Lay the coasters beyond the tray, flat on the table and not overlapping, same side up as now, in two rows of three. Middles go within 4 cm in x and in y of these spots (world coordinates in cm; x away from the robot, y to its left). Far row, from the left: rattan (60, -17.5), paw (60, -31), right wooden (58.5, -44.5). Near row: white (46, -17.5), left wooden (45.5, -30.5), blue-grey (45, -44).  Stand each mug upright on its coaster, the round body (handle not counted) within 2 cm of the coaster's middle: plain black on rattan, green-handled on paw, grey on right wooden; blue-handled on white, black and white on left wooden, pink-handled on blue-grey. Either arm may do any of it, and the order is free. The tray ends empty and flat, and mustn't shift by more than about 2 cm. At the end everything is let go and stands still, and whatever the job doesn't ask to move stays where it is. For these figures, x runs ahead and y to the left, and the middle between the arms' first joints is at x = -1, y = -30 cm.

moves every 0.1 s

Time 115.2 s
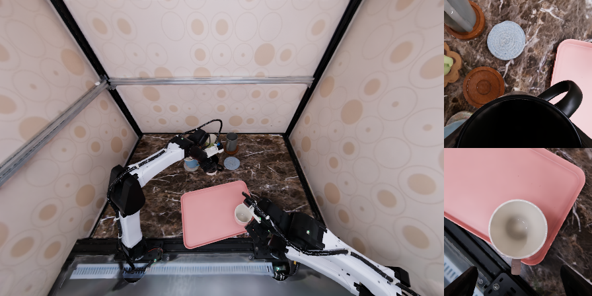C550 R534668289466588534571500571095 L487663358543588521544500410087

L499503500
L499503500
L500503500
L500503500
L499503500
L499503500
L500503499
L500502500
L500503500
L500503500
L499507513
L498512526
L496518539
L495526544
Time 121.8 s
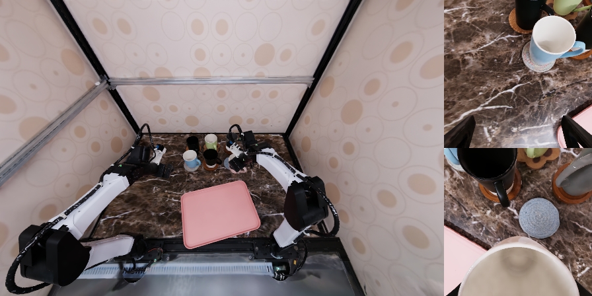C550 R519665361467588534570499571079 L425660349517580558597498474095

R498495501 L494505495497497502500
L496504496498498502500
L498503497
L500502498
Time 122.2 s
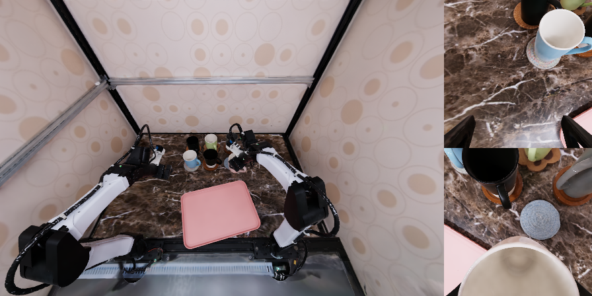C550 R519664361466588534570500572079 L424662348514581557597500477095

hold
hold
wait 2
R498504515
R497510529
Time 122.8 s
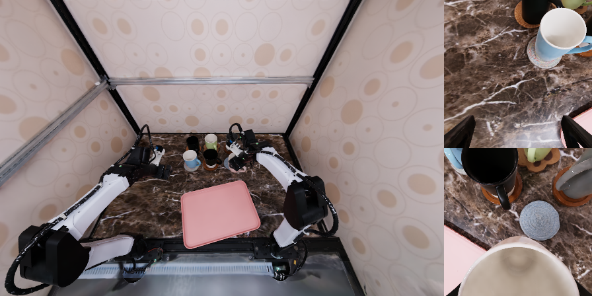C550 R518664363465588534570500572079 L423662348513581557597500477095

R497512532
R497516534
R496515535
R494514540
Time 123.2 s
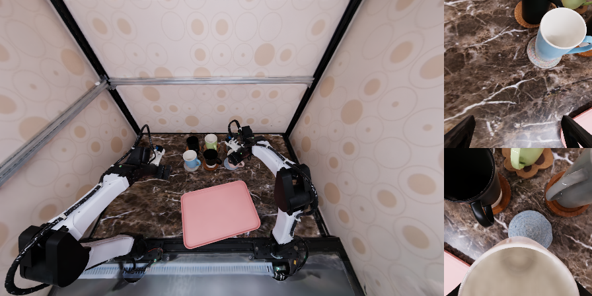C550 R518670374466588532570501571079 L423662348513581556597500477095

R495520535
R496525528
R497528518
R497527513
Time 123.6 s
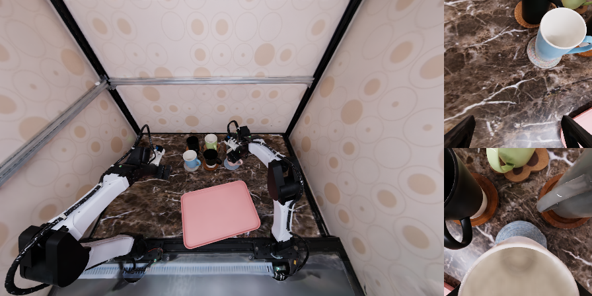C550 R517678381467589532570501571079 L423662348513581556597500477095

R497516509503499501490
R497509504503500501490
R498507500
R499508498
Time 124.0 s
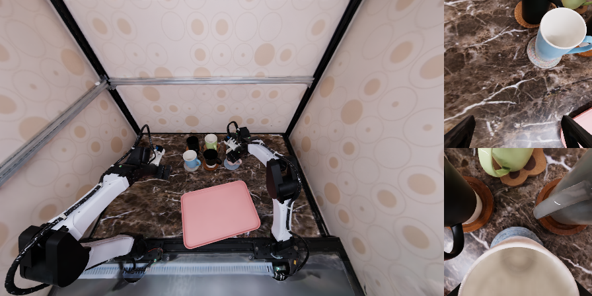C550 R516680384466588534570499571079 L423662348513581556597500477095

R499507498
R499506498
R499504498500500500517
R499502498500500500517
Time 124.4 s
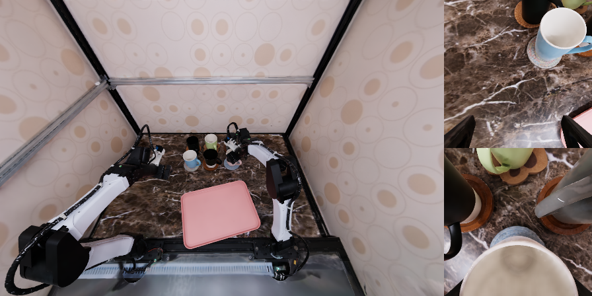C550 R516681384466587535570499572088 L423662348513581556597500477095

R504489495500500500513
R510481487
R516468479498502500500
R523457473499505500500
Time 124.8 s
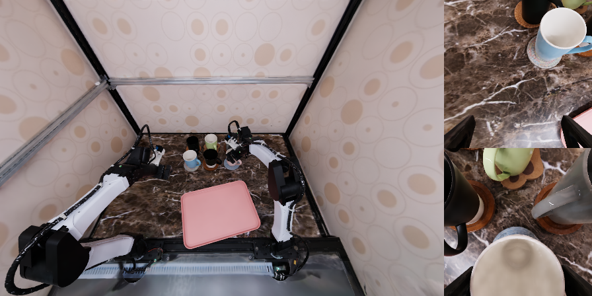C550 R518675383465586537570498571095 L423662348513581556597500477095

R530465466499511500500
R534478462498515500500
R532494465496516500500
R533498470497518500500
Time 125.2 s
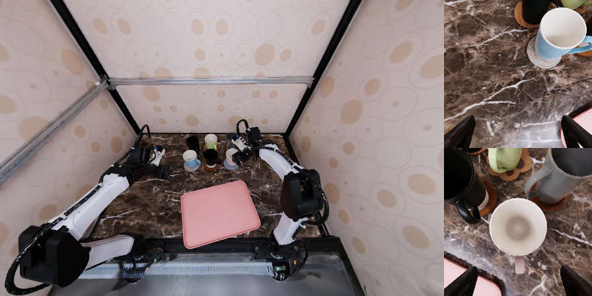C550 R526667372467585542578500563095 L423662348513581556597500477095

R535496473500519500500
R534494475501519500500
R535490475503520500500
R534490478503520500500
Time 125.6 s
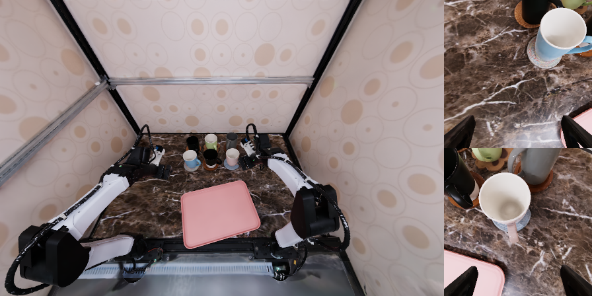C550 R535664363472583548587501549095 L423662348513581557597500477095

R533494478502519500500
R524496487501514499500
R521498489500512499500
R519500489500510498500
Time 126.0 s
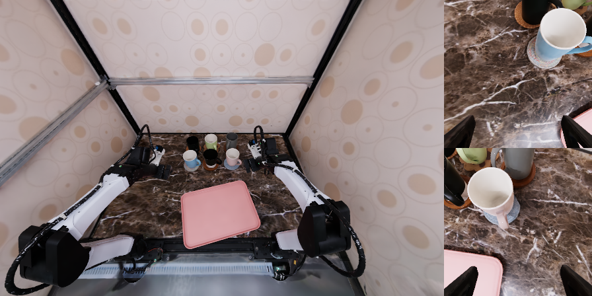C550 R541662359477582553592501538095 L423662348513581557597500477095

R520501486499510498500
R518499487500509498500
R516499490500509498500
R515502490499508498500
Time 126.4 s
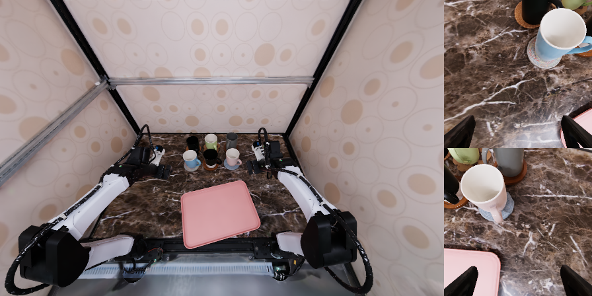C550 R545661356480581556594501533095 L423662348513581557597500477095

R515502491499508498500
R515502491499507498500
R514501491499507498500
R512502492499506498500
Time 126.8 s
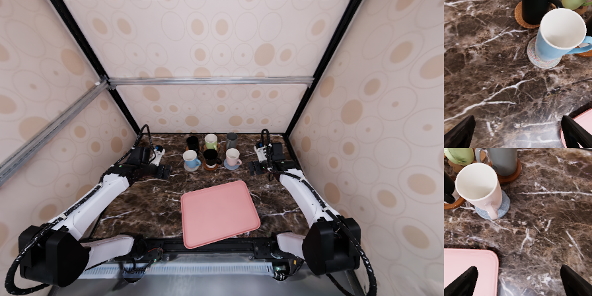C550 R547660354482580557596501529095 L423662348513581557597500477095

R510503494498505498500
R509504495498504498500
R508504496498504498500
R507504496498504498500
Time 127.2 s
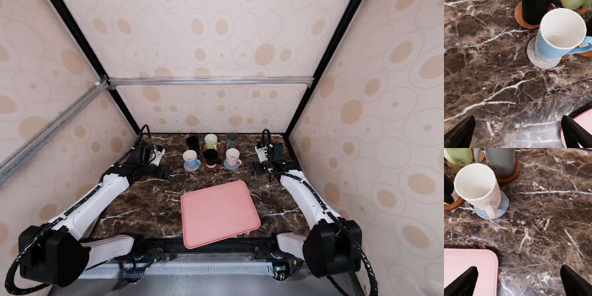C550 R548660354482580558596501528095 L423662348513581557597500477095

R507504496498503498500
R506503497498503498500
R505503497498502498500
R503503497
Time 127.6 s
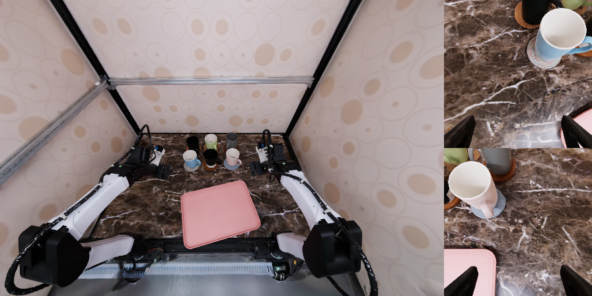C550 R549661353485580558597500526095 L423662348513581557597500477095

R501502497
R500501498
hold
hold
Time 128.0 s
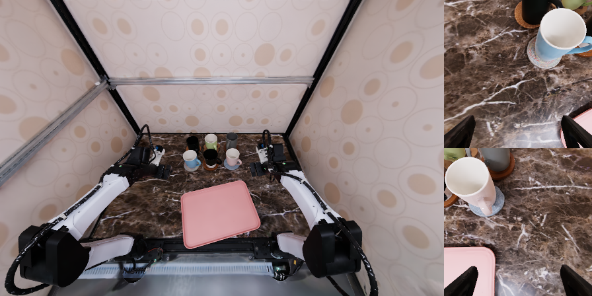C550 R550661353486581557597500525095 L423662348513581557597500477095

hold
hold
hold
hold
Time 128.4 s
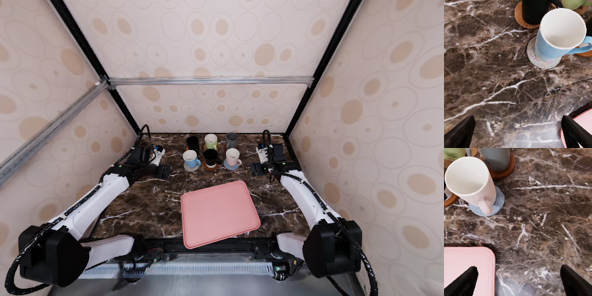C550 R550661352486581556597500525095 L423662348513581557597500477095

hold
hold
hold
hold
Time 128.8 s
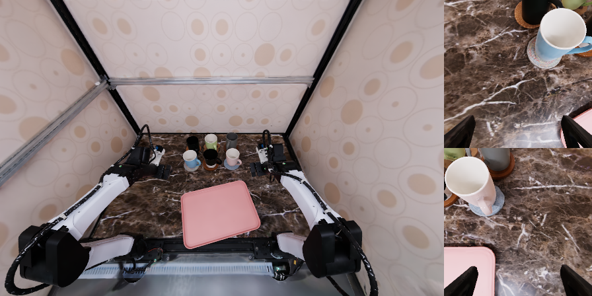C550 R550661352486581556597500525095 L423662348513581557597500477095

hold
hold
hold
hold
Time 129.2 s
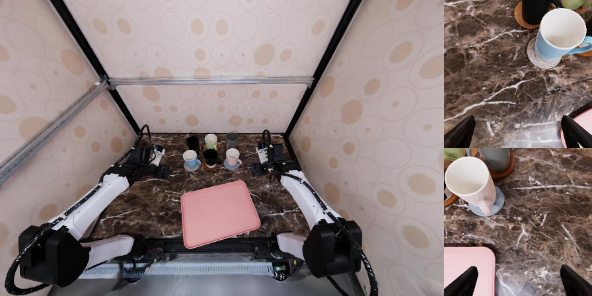C550 R550661352486581556597500525095 L423662348513581557597500477095

done
